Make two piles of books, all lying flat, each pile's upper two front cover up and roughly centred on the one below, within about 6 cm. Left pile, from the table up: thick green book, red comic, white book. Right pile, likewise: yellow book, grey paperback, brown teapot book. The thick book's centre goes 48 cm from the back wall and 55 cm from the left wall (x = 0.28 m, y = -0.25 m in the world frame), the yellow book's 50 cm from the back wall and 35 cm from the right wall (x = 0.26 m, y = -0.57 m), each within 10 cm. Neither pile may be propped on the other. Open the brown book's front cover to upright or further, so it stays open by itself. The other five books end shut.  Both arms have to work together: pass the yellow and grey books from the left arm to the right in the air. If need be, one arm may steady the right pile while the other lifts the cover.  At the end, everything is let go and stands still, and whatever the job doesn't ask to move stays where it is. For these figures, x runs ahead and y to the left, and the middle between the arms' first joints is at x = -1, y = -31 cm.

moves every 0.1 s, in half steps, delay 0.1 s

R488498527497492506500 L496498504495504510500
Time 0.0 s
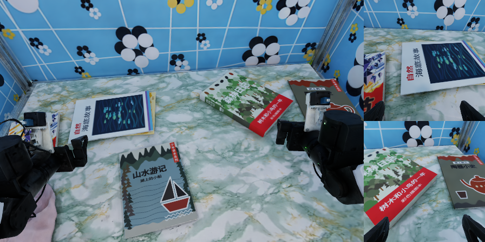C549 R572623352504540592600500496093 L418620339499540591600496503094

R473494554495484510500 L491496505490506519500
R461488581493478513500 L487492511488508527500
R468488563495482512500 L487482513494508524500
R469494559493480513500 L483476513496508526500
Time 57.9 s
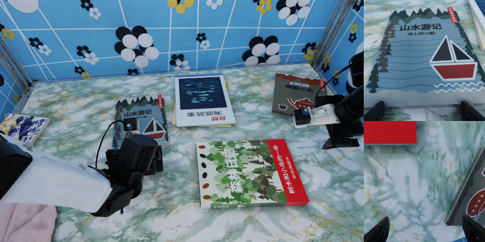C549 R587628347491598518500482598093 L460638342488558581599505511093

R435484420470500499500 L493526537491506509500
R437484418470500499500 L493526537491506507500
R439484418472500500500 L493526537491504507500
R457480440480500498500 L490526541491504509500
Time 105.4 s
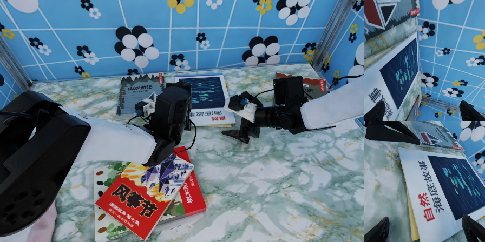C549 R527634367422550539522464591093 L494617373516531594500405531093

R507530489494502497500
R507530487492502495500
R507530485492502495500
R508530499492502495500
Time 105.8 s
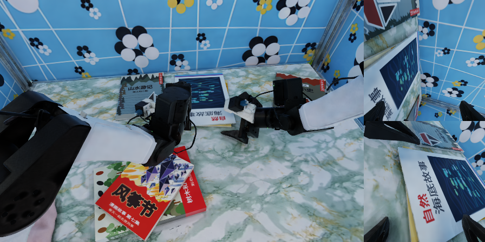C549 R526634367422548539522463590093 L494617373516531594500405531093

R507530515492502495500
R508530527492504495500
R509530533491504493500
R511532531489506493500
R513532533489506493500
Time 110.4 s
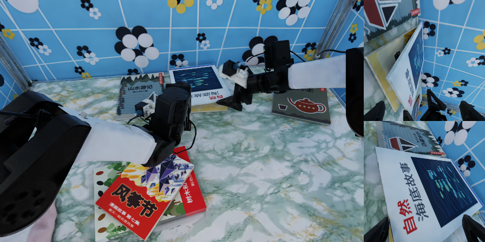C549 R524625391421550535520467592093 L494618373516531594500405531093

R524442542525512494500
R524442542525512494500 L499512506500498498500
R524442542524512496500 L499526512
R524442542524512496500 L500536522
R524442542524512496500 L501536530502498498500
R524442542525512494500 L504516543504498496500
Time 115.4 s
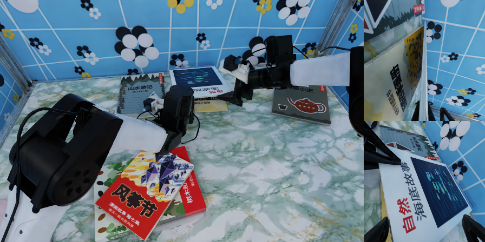C549 R524621392420548537520463591093 L496626387515529595499404529006

R523476532515512493500 L500500502496500498495
R523476530515512493500
R523476530515512493500
R523476530515512493500
R523476530515512493500
R523476530515512493500
R523476530515512493500
R544476522515512493500 L499474488502500500495
R567474514515512493500 L500446476508500501495
R586472506515512493500 L501420462512500501495
R582476503513510493500 L499422464512500501496
R575478493509506495500 L494412453516504501496
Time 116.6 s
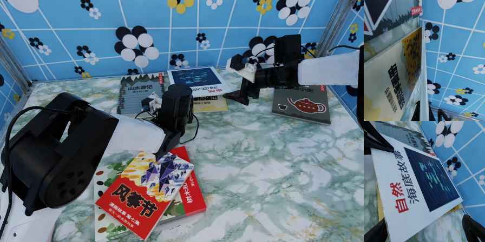C549 R531620393423548542523460589094 L495624385514528595499404529005

R564480482506502497500 L493404441520508502496
R561488465 L490386429522512498496
R534502459494494501500 L499390448522510496496
R528514454490490505500 L495396447525514492496
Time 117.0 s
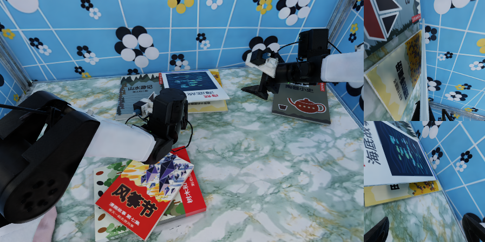C549 R546615396428547551527451583094 L491621376515530594503405530005

R529520450487488507500 L485398442525516490496
R537520445485488507500 L472396427525518488496
R529518448485490507500 L483396448525516488496
R529514448485488509500 L482398450527518486496
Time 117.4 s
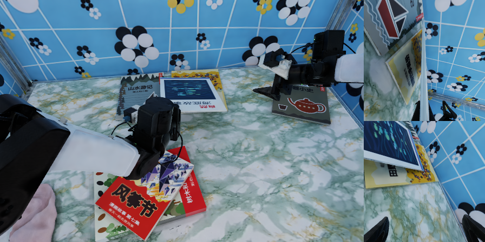C549 R555616395429547552527450582094 L487619364521533592507405532005

R527514448485488509500 L474398450527518484496
R535516449485486511500 L462398436527518484496
R524512456485488511500 L472396453529514485496
R503508462487488511500 L476396454529516485496
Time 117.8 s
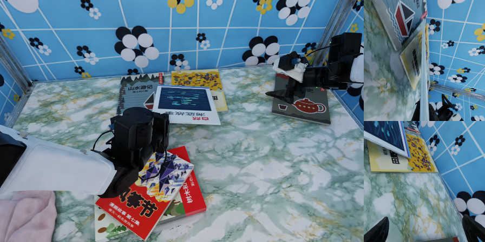C549 R564616392429548552526450583094 L481618354529535589509406533005

R479510466487488511500 L474394450531518485496
R469514467485488511500 L465394437529520485496
R467514469485488513500 L474394456532516483496
R467512469485488513500 L478396456532516483496
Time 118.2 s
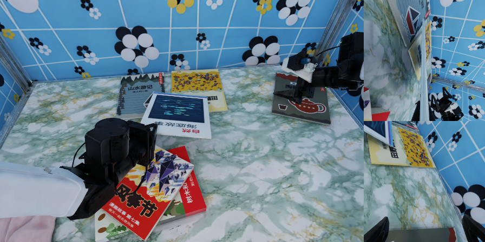C549 R568616391429548552526450582094 L475616344535535587510407534005

R468512471485490513500 L477404448531518485496
R468512471487490513500 L468410433529520487496
R468512471487490513500 L476410450529516489496
R468512471487490511500 L478412452529518489496
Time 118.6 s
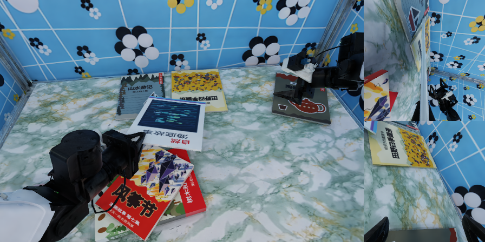C549 R568616391429548552526450583094 L469612334542533584509406533005

R468512471487490511500 L475422444527520490496
R468512473487490511500 L464432429523522492496
R468512473487490511500 L477438444523518494496
R468512473485490511500 L481440442523522494496
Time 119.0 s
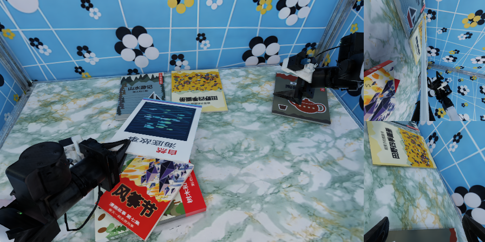C549 R568616391429548552526450582094 L462608325548530583508405530005

R468512471485490511500 L480446436520524496496
R468512473487490513500 L467450421518524496496
R470512473487490513500 L479452438518522498496
R470512473487490513500 L486458436516526497496
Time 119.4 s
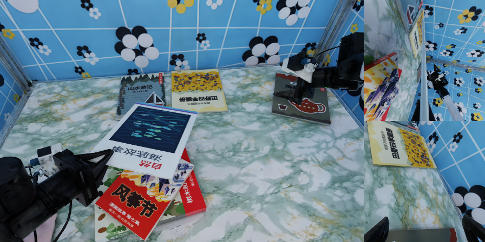C549 R568616391429548551526450583094 L455604316553527580507404527005

R470512473487490511500 L484472430512528499496
R470512473487492511500 L477476422512526501496
R470512473487492511500 L486474429514526501496
R470512473487492511500 L506490450504526504496
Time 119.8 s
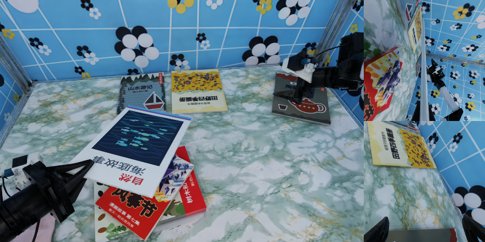C549 R568616391429548551526450583094 L449600307558524578507403525005

R470512473485492511500 L519510470495522508496
R470514473485492511500 L520514482491518509496
R472514473485492511500 L513500493497512512496
R472512475487492511500 L512484499503512512496
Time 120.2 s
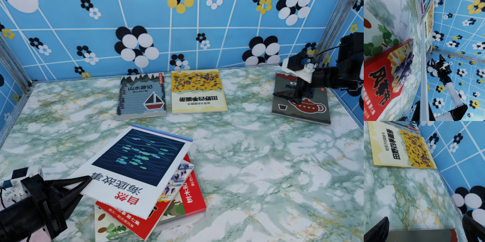C549 R568616391428548551526450583094 L448607302561534571510407536005

R474512476487492511500 L512476503507510513496
R474512476487492511500 L507474507509508511496
R474512476487492509500 L505478507513506507496
R474514476487494509500 L505486507516506505496
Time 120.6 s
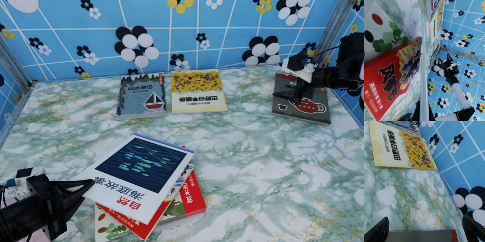C549 R567616390428547550526451583094 L449609301562541567515410542005

R476512478487494509500 L506486505516504503496
R476512478487494509500 L506492505514504503496
R476512478487494509500 L506496505514504503496
R476512478487494509500 L506496505514504503496
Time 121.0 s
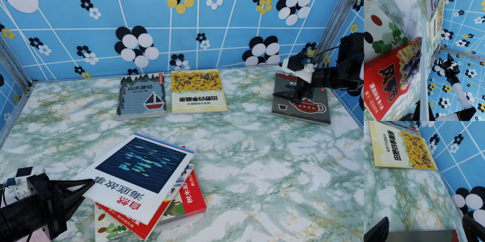C549 R567616390428548550526451583094 L449609301562541567515410541005

R476512478487494509500 L506496505514504501496
R478512480489494509500 L506494503512504501496
R485512483491496507500 L506492503512504501496
R493510489494498503500 L506490501512504501496
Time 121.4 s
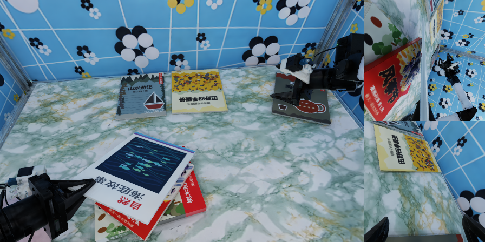C549 R565617388425547547525454585094 L449609302562541567516410540005

R497506492 L506490501512504501496
R499506494 L506490501512504501496
R498504496 L506492501512504501496
R498504496 L506492501512504501496
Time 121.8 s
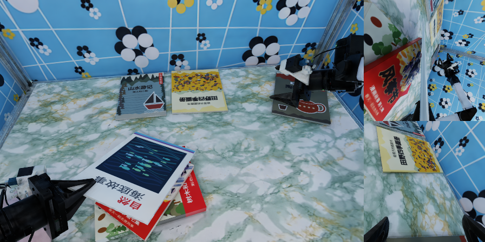C549 R564617388425547546525455586094 L449609302562541567516410540005

R498504496 L506490501512504501496
R498504496 L506490501512504501496
R498504496 L506490501512504501496
R498504496 L506490501512504501496
R498504496 L506490501512504501496
R498504496 L506490501512504501496
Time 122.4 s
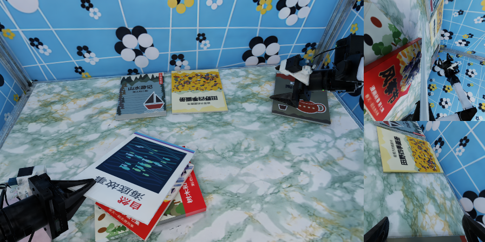C549 R564617388425547546525455586094 L449609302562540567516410540005

L506492501510504501496
L504492500508504501496
L504490500506502501496
L504490500506502501496
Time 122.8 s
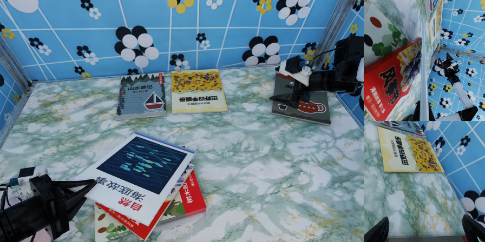C549 R564618388425547546525456586094 L449610302562540567516409539005

L504490500
L502490502
L502490502
L502490502
L502490502
L502490502
L502490502
L502496500501502506540
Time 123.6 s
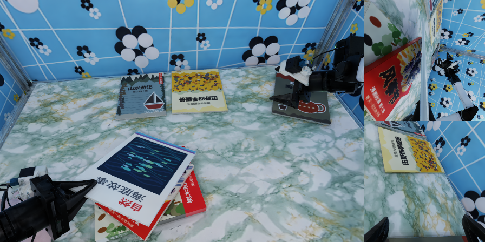C549 R564618387425547546525456586094 L450610302562540567516409538005

L502502500499502510540
L500508498495502516540
L496512500490500517540
L494514499490500521540
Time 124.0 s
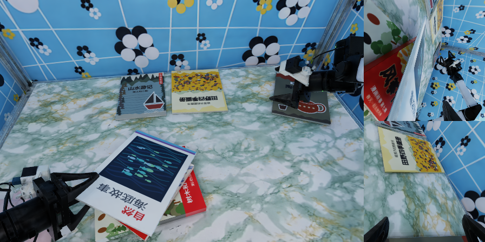C549 R564618387425547546525456586094 L451610301563541566521409537060

L494518499488500521524
L496526498486498523507
L496526500486498523500
L494528499486498523500
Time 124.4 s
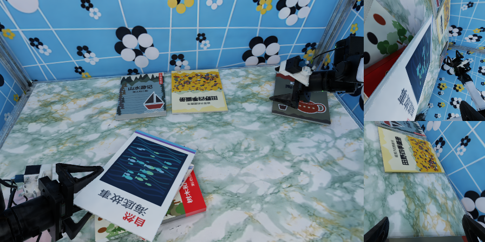C549 R564618387425547546525456586094 L452613301561549563529413540093

L492532499488496523500
L488540497488496523500
L489548493488498523500
L481538484486496521500
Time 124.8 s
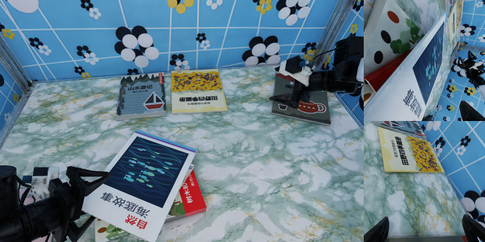C549 R564618387425547546525456586094 L452618300557558559536419545093

L478532474484496521500
L477526466482496520500
L475522462480498520500
L475518462480498520500
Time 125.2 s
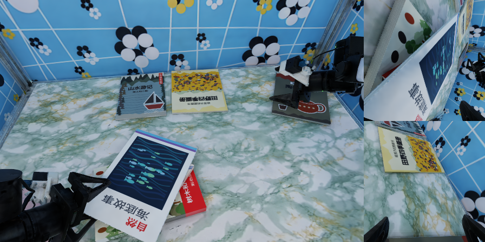C549 R564618387425547546525456586094 L451621297552564556542424549093

L475512462480498518500
L479484470485498515500
L482462472485498513500
L496452502496486504500
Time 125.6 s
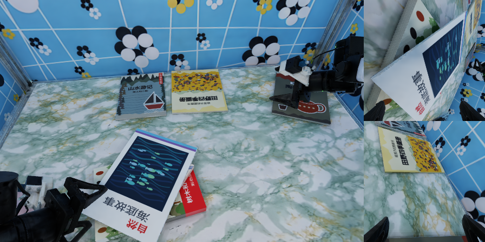C549 R564618387425547546525456586094 L449619294549569553546428552093

L510456527504472498500
L520482548503468494500
L520488574505466494500
L516492594507464495500
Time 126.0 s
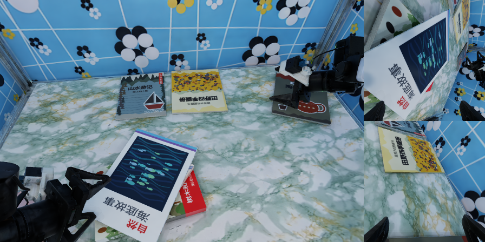C549 R564618387425547546525456586094 L454613296548566557543425550093

L509486581509470495500
L517472584515474493500
L520464590519474492500
L529470599519474494500
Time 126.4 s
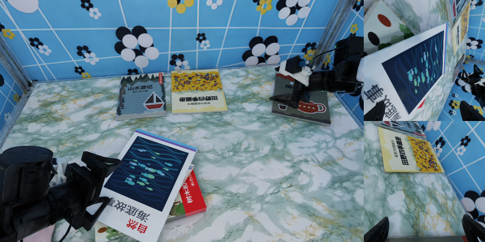C549 R564618387425547546525456586094 L458615307543566562536424555093

L519478580514476495500
L519474582516476495500
L520474588517476493500
L528478597515474493500
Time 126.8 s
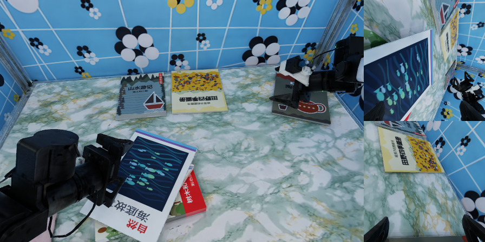C549 R564618387425547546525456586094 L463613319540561569530421553093

L519482576512478495500
L519480576512478495500
L521482580512476495500
L526488593512476495500
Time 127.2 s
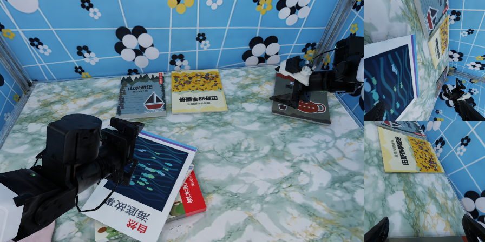C549 R564618387425547546525456586094 L469612330537555575524417550093

L518492574508478497500
R470498497498498502500 L516492572508478497500
R440498497 L519490576510478497500
R416496495496498502500 L526494589510476495500
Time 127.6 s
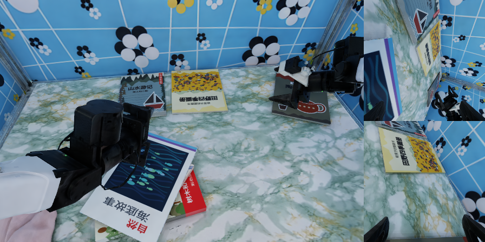C549 R562618387424547545524457587094 L474611341533550580518414547093

R432490502 L518500570506480497500
R441486509500506498500 L516500570506478497500
R445488513498508498500 L518498574506478497500
R435492510498508498500 L527502585508476497500
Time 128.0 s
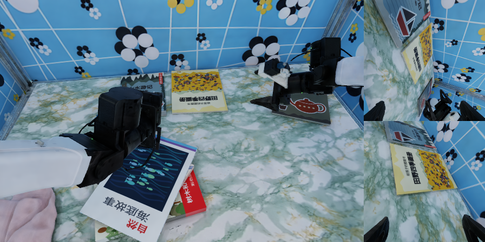C549 R547618384421547539521460589094 L480609353529545584512411544093

R447494511498508498500 L516508566504480498500
R443498509498508498500 L514512566504478498500
R445498513498508498500 L516510570504478498500
R439500513498510498500 L523510580506476499500
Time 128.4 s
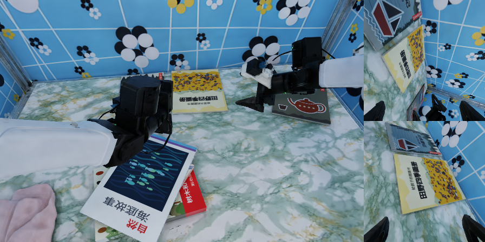C549 R536618383421548537520463591094 L485608364525540588506408540093

R445500513500508498500 L516516564504480500500
R469518515500508498500 L506532547500482502500
R492530519502510498500 L497544532498484502500
R504544520502510498500 L496548528498486502500
